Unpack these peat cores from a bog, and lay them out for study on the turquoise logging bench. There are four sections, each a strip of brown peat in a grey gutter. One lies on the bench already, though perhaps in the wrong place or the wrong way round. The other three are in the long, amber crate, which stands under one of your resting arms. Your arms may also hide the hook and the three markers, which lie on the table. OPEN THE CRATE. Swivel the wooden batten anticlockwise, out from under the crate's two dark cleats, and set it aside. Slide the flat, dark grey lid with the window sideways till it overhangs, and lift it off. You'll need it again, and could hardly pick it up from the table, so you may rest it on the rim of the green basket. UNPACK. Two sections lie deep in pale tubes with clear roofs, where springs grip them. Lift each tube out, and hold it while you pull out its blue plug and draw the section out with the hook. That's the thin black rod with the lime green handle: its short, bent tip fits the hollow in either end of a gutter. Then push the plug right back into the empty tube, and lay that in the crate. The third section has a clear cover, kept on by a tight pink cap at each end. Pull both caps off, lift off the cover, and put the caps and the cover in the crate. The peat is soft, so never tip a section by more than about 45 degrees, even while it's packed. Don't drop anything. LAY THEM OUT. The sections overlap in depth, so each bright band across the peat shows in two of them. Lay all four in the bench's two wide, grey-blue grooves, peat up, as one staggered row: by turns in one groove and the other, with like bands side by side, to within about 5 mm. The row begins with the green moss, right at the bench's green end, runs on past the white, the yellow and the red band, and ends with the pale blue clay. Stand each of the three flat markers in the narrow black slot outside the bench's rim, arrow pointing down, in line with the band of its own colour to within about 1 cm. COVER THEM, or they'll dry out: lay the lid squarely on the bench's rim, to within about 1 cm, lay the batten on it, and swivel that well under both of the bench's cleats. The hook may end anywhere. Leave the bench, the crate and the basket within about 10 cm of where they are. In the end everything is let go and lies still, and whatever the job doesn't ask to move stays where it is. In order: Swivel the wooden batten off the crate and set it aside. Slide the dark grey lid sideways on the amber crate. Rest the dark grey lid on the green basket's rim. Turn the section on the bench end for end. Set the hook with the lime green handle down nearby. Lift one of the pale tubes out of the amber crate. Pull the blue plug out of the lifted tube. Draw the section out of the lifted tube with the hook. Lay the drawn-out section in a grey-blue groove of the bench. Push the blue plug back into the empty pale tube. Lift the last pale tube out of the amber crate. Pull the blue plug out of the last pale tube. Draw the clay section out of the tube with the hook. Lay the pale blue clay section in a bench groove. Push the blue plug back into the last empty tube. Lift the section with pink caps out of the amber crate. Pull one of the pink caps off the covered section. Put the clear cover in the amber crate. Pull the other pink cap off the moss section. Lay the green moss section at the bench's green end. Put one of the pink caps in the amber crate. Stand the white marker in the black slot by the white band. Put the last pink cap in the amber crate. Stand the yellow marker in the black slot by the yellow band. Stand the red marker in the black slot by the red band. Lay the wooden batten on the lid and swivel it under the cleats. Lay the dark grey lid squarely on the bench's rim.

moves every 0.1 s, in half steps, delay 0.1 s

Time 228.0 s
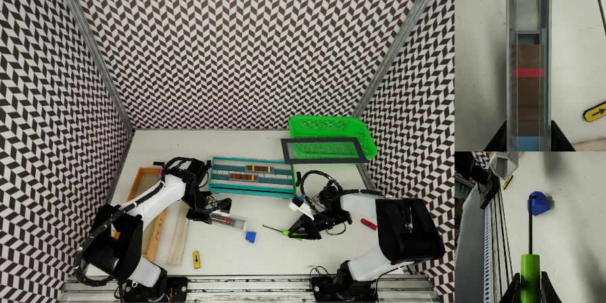C550 R555702324414548480522569569017 L487698336541591490474502404036

R471460477457494517490
R472464481466498513490
R473468485475500509490
R471472491478498507490
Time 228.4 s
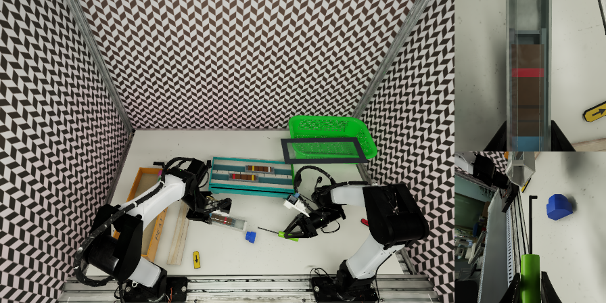C550 R551698322412537469514581557017 L487698336541591490474502404037

R481478495481500504490
R484482498481502502490
R484484496484504500490
R480486497485502501490
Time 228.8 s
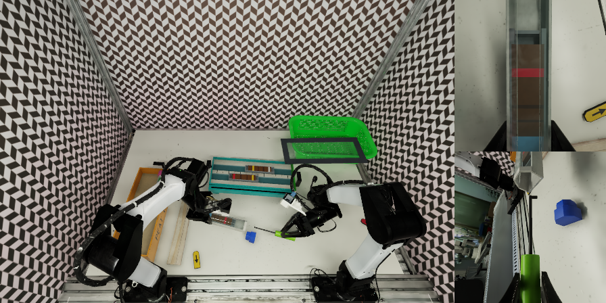C550 R548697322412534466512584554017 L487698336541591490474502404037

R477488501489502502490
R481488504491502502490
R486488505493502503490
R491486504494502501490
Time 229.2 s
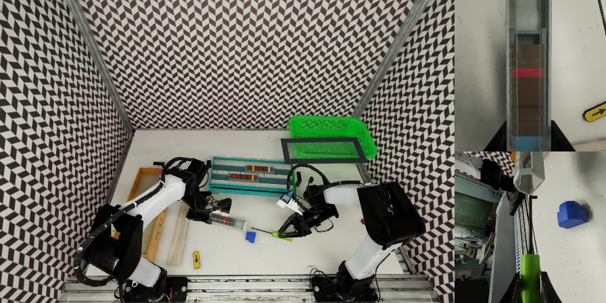C550 R545697322412533465512585552018 L487698336541591490474502404037

R493486503496502501490
R494488501
R494488499
R494486499
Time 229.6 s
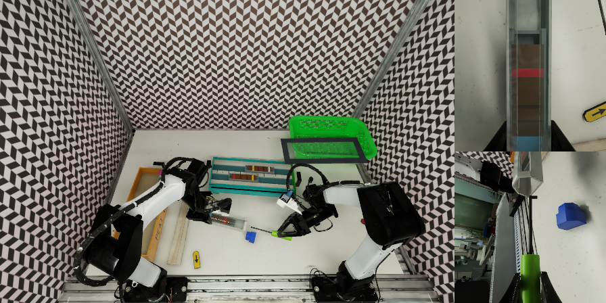C550 R545697322412533466513585551018 L487698336541591490474502404037

R496488499
R498490500
R500492500
R500496498
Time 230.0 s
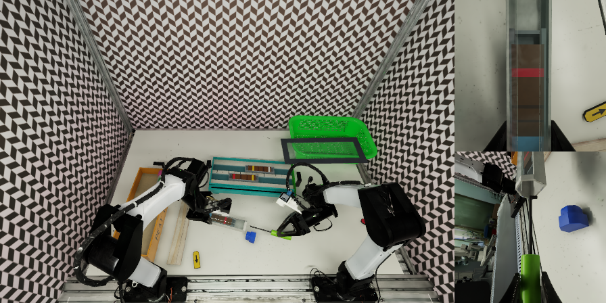C550 R544696322412533466512585551018 L487698336541591490474502404037

hold
hold
hold
hold
